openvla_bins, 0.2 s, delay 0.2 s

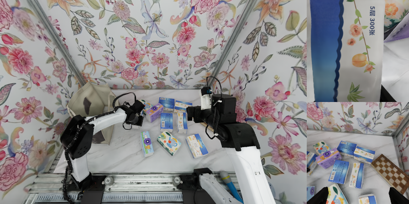R 217 34 564, -8 -24 97, 100 -7 6, 94. L -121 145 829, 5 35 94, 99 13 -10, 61. Camera 793, 0 -64 -77

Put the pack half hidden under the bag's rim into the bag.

128 128 128 128 128 128 255 128 128 128 128 128 128 112
